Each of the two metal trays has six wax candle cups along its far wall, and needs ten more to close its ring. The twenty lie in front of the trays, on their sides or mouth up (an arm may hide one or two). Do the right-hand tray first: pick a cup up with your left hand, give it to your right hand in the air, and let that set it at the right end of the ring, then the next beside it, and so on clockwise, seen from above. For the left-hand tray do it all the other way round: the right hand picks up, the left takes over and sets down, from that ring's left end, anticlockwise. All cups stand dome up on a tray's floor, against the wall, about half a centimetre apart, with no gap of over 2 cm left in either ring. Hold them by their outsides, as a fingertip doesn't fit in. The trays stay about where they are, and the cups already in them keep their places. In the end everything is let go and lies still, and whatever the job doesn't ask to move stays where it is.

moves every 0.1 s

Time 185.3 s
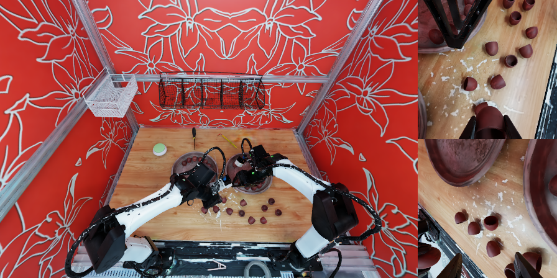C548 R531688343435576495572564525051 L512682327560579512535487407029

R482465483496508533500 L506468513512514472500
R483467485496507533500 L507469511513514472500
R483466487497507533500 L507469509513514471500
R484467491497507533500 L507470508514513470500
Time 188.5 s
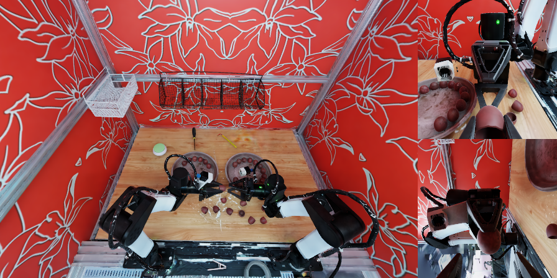C548 R522674335400501509501600498051 L514674334600507500500499400029

hold
hold
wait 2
R493501500499498499500
R488502499499496499500
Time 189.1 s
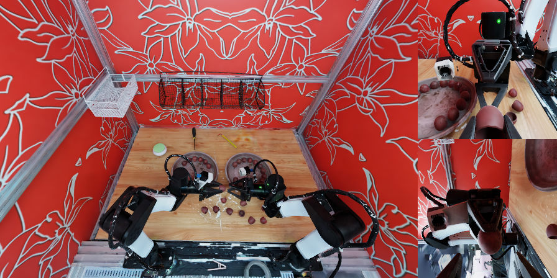C548 R522674335400501509501600498051 L514675335600507500500498400029

R485502500499495499500
R486504501499496499500
R488507501498496499500
R489507501498497499500
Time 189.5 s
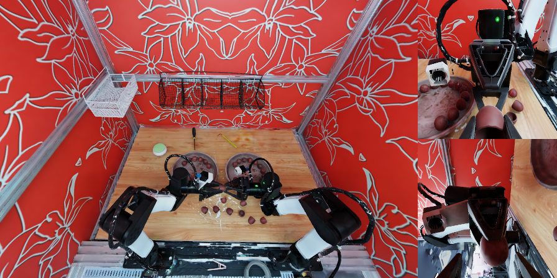C548 R517673334400501504500600499051 L514675335600507500500498400029

R490506501499497499500
R490504501499497499490
R490504501499497499490
R492506501499497499494
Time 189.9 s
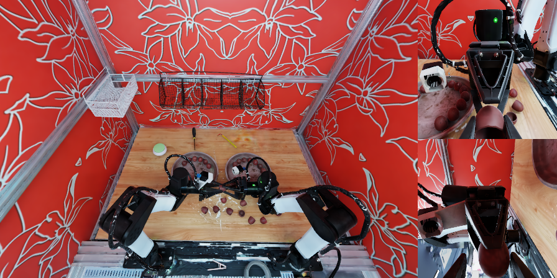C548 R514673334400501502501600498042 L514675335600507500500498400029

R494505501
R497505501
R498504500
R498504500
R498504500
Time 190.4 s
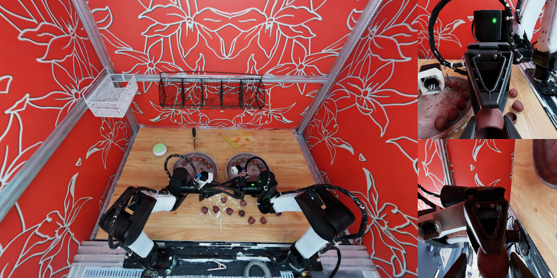C548 R514674335400501501501600498042 L514675335600507500500498400029

R498504500
R499503500
hold
hold
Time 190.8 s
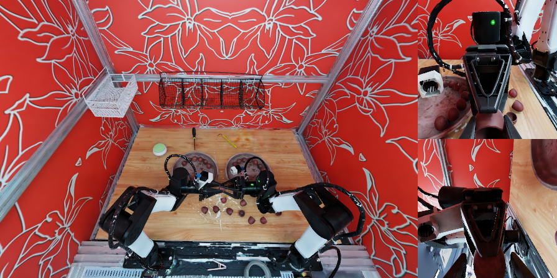C548 R513674335400501501501600498042 L514675335600507500500498400029

R500501499500500500481
R500501499500500500481
R500501499500500500490
R500500499500500500494
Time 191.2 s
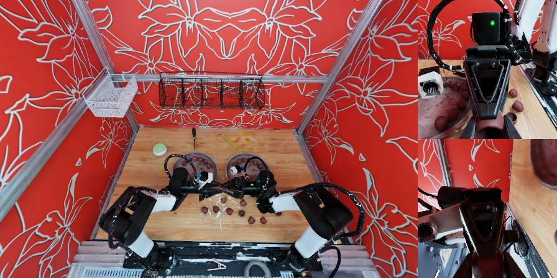C548 R513675335400501501501600498030 L514674335600507500500499400029

R500500499500500500494
R500500499500500500494
R500500499500500500504 L500501500499500500524
L500500500499500500524
L500500500500500500515
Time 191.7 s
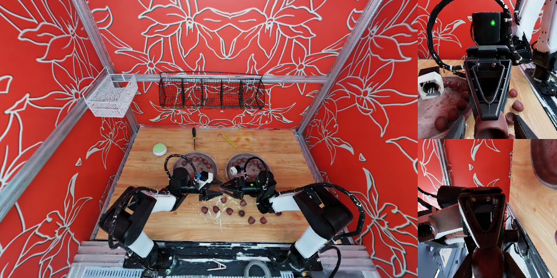C548 R513675335400501501501600498030 L514675335600507500500498400051

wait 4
R501500500 L499500500
R506500500500502500500 L494500500500498500500
R510500500500503500500 L488500500500497500500
R513498500500504499500 L484499500500496500500
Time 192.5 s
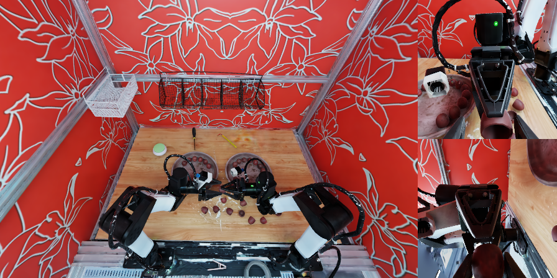C548 R514676334400503501502600496030 L512675335600507502502498400052

R515493502502505499500 L482496498501495501500
R513490504503504496500 L486491496503498504500
R510493505502502492500 L490490495504500507500
R507499508500501488500 L493493495505503511500
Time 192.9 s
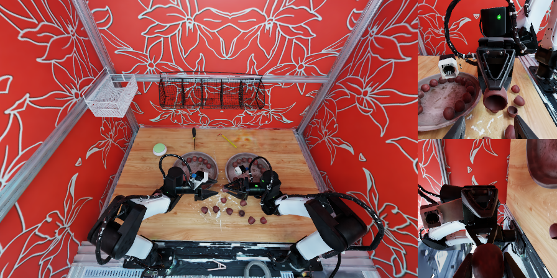C548 R517673334400506504506600500030 L508672335599511505505500400052

R505501512500500485500 L495496496505504514500
R507507515499500482500 L494502494505506517495
R509511516498500480500 L493508490505506520495
R512517519498500478500 L490515487506507523500
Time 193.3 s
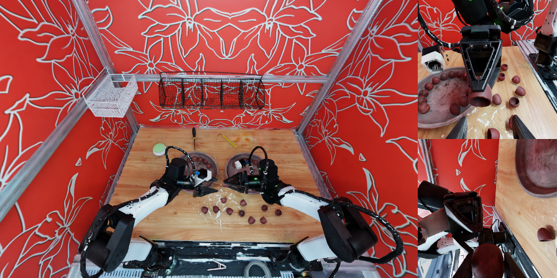C548 R518671340402520504520598504030 L508670336597525502500508400048

R514520521498499476500 L488519483507508525500
R517525525498499474500 L486522480507509527500
R519532526497499471500 L485523478508509527500
R521536525496499470500 L486525478508510527500
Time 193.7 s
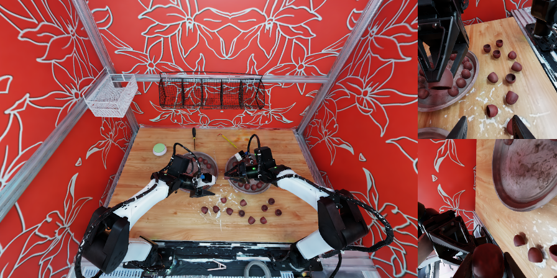C548 R520675351409541505542591507030 L505675333588548499491515402048

R522535524497498470500 L485526479508510527500
R523534524497498470500 L485525481509510527500
R524532523498498470500 L485526483509509527500
R523531521498498470500 L485526485508509528500
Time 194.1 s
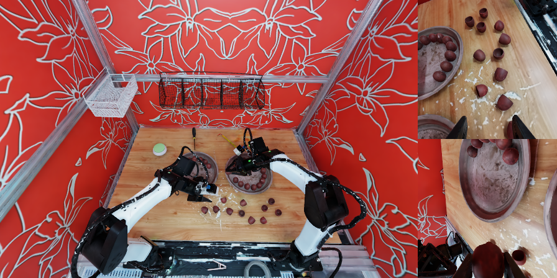C548 R524683361423564505564576510030 L503681328573568497477521405048

R523529519498499471500 L485526488508508528500
R522527517498499471500 L486524491509508527500
R521526514498499471500 L486523492509508527500
R519524511498499470500 L486522493509508527500
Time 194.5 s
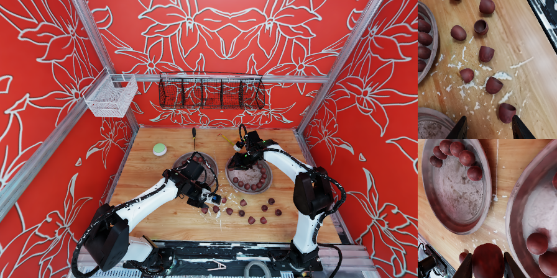C548 R528688369440580507580559512029 L501688325555583498465521409048

R516523506497498470500 L487520495509507527500
R515522503497499470500 L487519497509507527500
R516522501497499470500 L487519498509507527500
R516520498497500471500 L488517500509507525500
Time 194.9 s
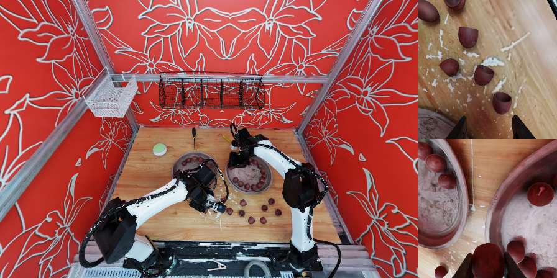C548 R529694375465593508593534516029 L500695323530595504451519415048

R515518496498500474500 L488515500508506523500
R515515494497501477500 L489512500507505520500
R514513494497501481500 L490509500506504516500
R513511495497502484500 L492508500504503513500
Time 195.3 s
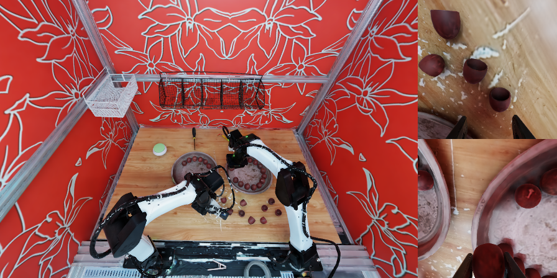C548 R530698375482598509597516518029 L498699323513599510443516419048

R512510495497502486500 L493508500503502511500
R510510494497502487500 L494508499503502511500
R508508495497502489500 L495506498502502509500
R507506494497503492500 L495502498501501506500
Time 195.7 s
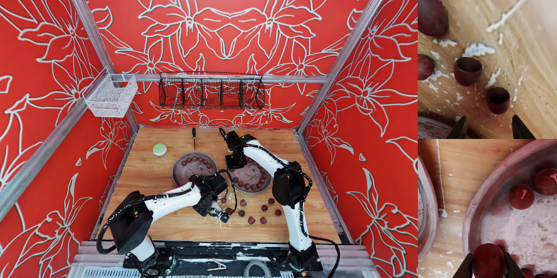C548 R531700375491599510598507519029 L498702323505599514439514422048

R507504494497503494500 L496499499500500504500
R507503494497503495500 L496498498
R506503494496503496500 L497498498
R506503493496503496500 L496499497
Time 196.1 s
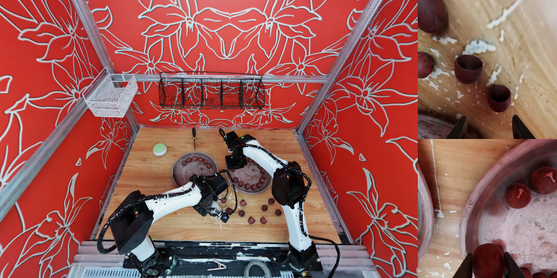C548 R532700375493599510598505519029 L498702324504599515439514422048

R504503494497502497500 L497500497
R503503495497501498500 L497500497
R501502497 L499500498
L500500499
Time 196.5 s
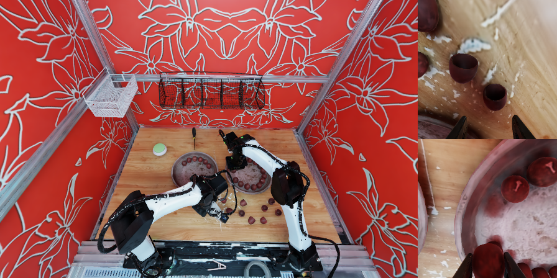C548 R533701373496600507599503517029 L497702323502599514439512422048

hold
hold
R499499501
R499499501
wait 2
R500507501499500499500 L501508498498501502500
R501514501498500498500 L502515496496501504500
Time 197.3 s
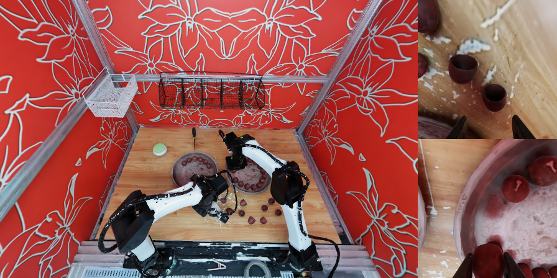C548 R533702373496600506599503517029 L497703323501599512439510422048

R502517500497500498500 L502517496496501505500
R502518500496500498500 L502515498496501504500
R502515500497500498500 L502510500498501502500
R501513501 L502508501498500502500
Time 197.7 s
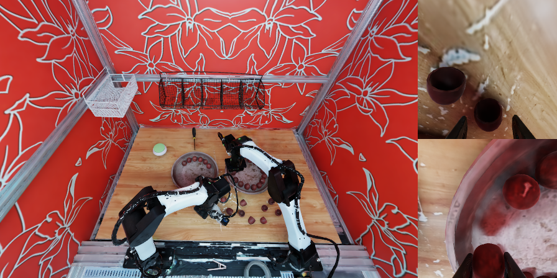C548 R533707373499600502599501516029 L497708322495600508438503422048

R502511500498500499500 L502508501
R501508501 L502506501499500501500
R501509501 L502506501499500501500
R501510501498500499500 L502507501498500501500
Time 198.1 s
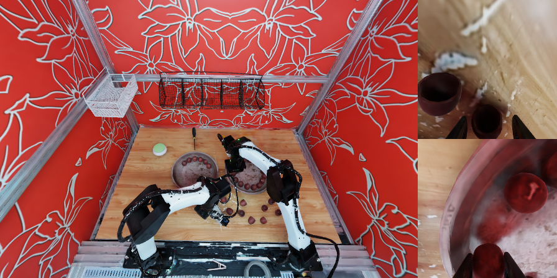C548 R533709373499600501599500516029 L497711322492600506438500422048

R501510501 L502507501498500501500
R501508501 L502505501
R502505500 L502502501
R501502501 L502500501
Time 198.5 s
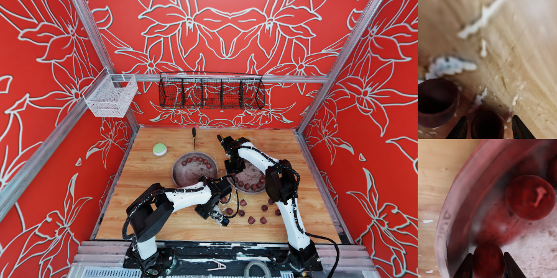C548 R533711373500600500599500516029 L497712322491599505438498422048

R501502501 L502500501
R501502501 L502500501
R501502500 L502500501
R501502500 L502500501
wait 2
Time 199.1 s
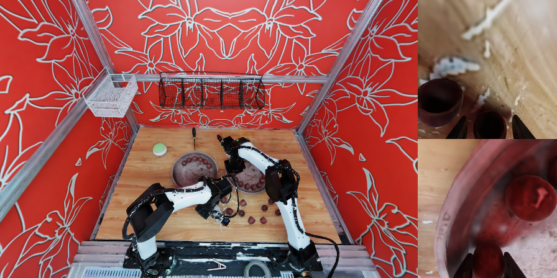C548 R533711373500600500599500516029 L497712322492599505438499422048

hold
hold
hold
R500501500500500500514 L500500499500501500476
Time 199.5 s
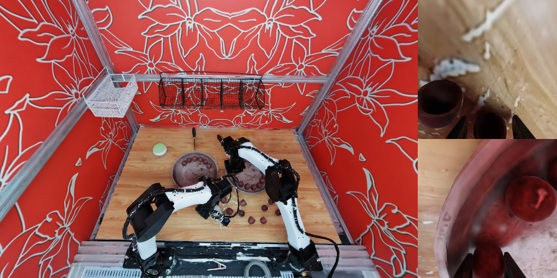C548 R533711373500600500599500516031 L497712322492600505438499422042

R501501500500500500508 L500500500500501501476
L500500500500501501487
L499500500500500501495
R501501498 L498500499500500501495
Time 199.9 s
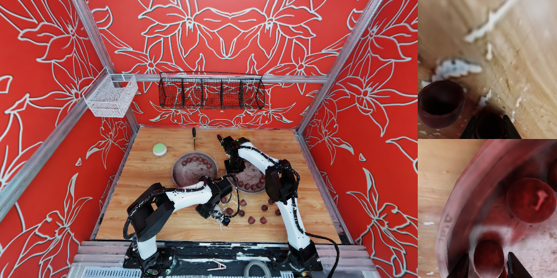C548 R533711374500600500599500516038 L498712322492600505438499422029

R501501498 L498500499500500501495
L498500499500500501505
R500498500 L498499500
R500497500 L498498500501500500500
R499487500502500501500 L498488500503500497500
R499477500504500502500 L499478500505500494500
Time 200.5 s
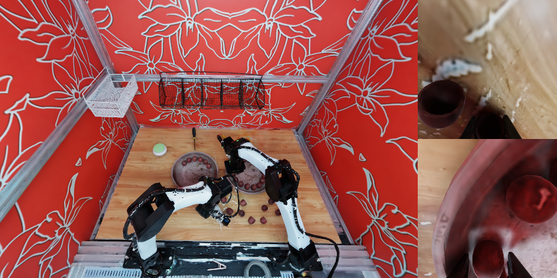C548 R533712373500600500599500517038 L498711322493600506438500422029

R500468501506501504507 L499468500507499491500
R500459501508501505507 L498463499508497489500
R500459501508502506512 L497470498504491491500
R498465501508502507508 L497478497499486493500
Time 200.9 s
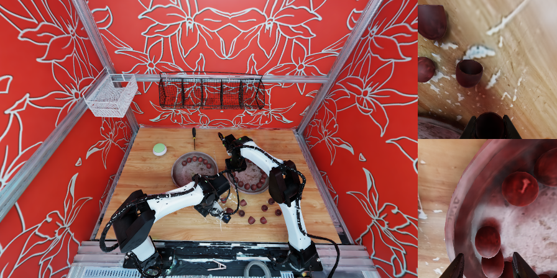C548 R534705373498600504599502517049 L499701323503599513440512421029

R499477500505503506500 L498486496495480494500
R500484500504503506500 L500486498493476493500
R500486501504504507500 L503484500493473492500
R500483501504505507500 L504484500492471491500
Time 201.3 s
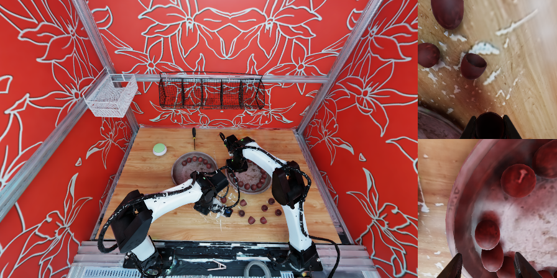C548 R534705371495600504599504516051 L498698323505600508458509410029

R500479501505505508500 L504485499491471492500
R499477501505505509500 L503487498491471493500
R500478498505506509500 L503487498490471493500
R500478497505506510500 L503489498490470494500
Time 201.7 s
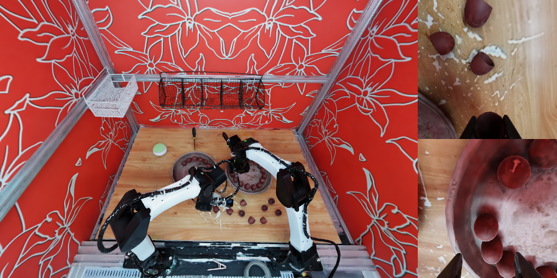C548 R535703370492600505599508513051 L499695323509600503480505402029

R500477494505507510500 L503489499489470494500
R500475493505507511500 L503490499489470494500
R500472490506508512500 L503491499489471495500
R500471488506509514500 L503492499488471495500
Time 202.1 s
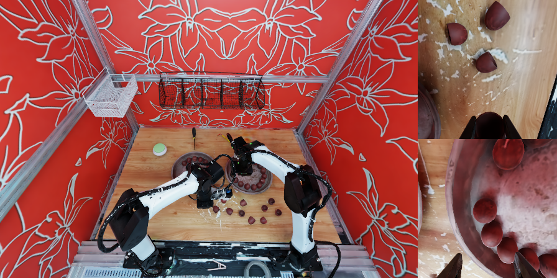C548 R537700364485599507599515508051 L499692324514599497511495401029

R500470485506509514500 L504492500488471496500
R499469484506509515500 L505492500488471496500
R497470483506509515500 L505492500488471496500
R497470482505509515500 L505492500487471496500
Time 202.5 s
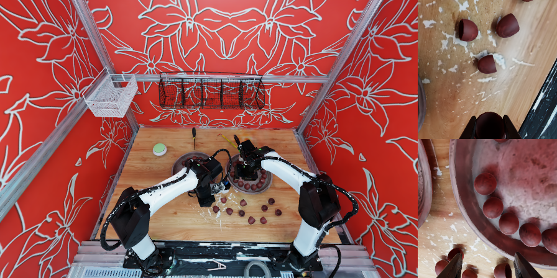C548 R539695356476596510597524501051 L500690324518598491536484408029

R496470481505509515500 L505492501487471496500
R495470481505510515500 L506492502487471497500
R494471480505510515500 L506492501487471497500
R492471480505509515500 L507492501486471498500
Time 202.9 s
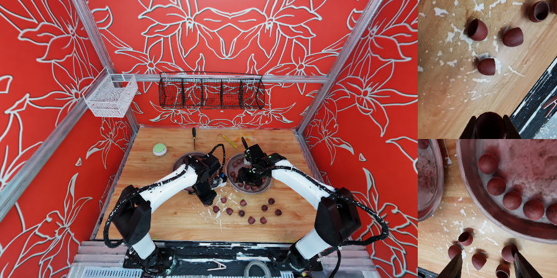C548 R540689348467593515594535494051 L501688325523596485559474423029

R490472481504509515500 L507492502486471498500
R487473480504508516500 L507493502486472498500
R485475481504508516500 L507493502486472498500
R485476482504508515500 L507493502485472498500
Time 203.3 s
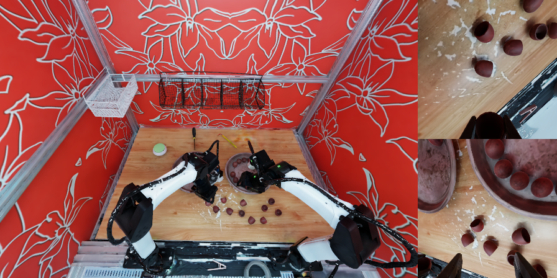C548 R538684341458589519589545487051 L502687326528594480576465444029

R483476485504508515500 L508493503485472499500
R482477487504508515500 L508493504484472499500
R482479489504508515500 L508494504484473499500
R481480491504508515500 L508494504484473500500
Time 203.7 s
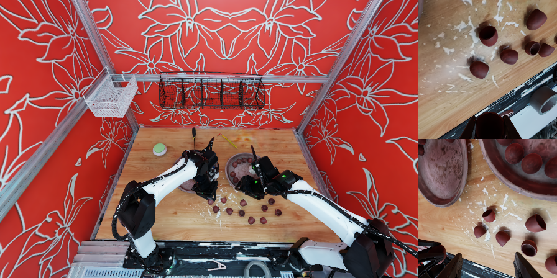C548 R535681335451584524583553482051 L504686327534591476587460470029

R480480493504508515500 L509494503484473500500
R480480495504508515500 L510493503483473500500
R480481498505508515500 L509494504483473500500
R481482500505509515500 L509494505483473500500
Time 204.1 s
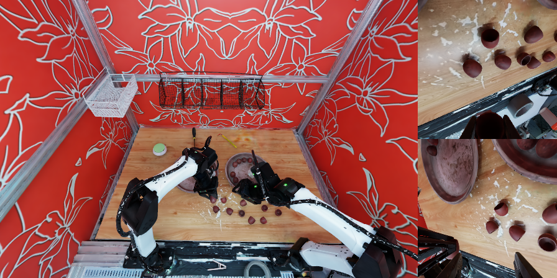C548 R531680331444578527576561478051 L506685328539587472591458498029

R481483502505509514500 L509495505482474501500
R482483504506508514500 L510495505482474501500
R482483506506508513500 L510495506481474501500
R483484506506508513500 L509495505481474501500
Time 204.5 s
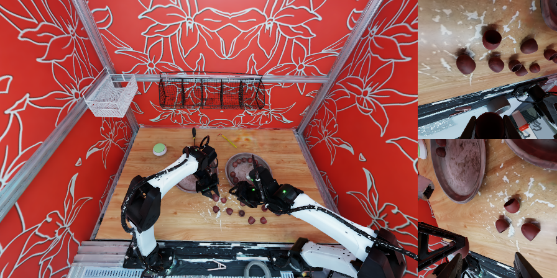C548 R527680330440574530569567474051 L508685330545584468589462526029

R483483507506508513500 L509495506481474501500
R485484508506508513500 L510495507481475501500
R486483509507507512500 L510495508481475501500
R486483509507507512500 L511496509481475501500
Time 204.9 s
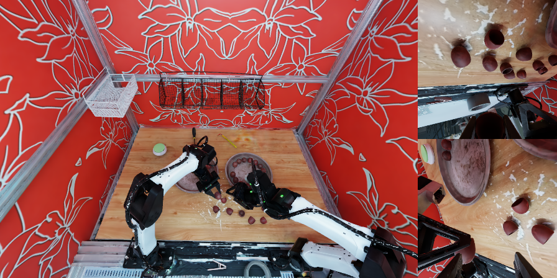C548 R524681330437570534563572471051 L510684331550579465581472552029

R487482508507506512500 L510497509480475501500
R488483508506506511500 L510497509480476501500
R489482508506505510500 L510497510480476501500
R490482508506504510500 L509498510480477501500
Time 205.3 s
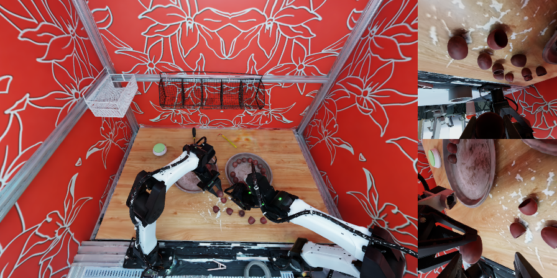C548 R521681331435566538558575469051 L512685333556574463568486572029

R492483507506504509500 L508499510481478501500
R493485506505503508500 L507501509482480501500
R494484505505502507500 L506500507487486500500
R494484505505502506500 L504499504492491499500
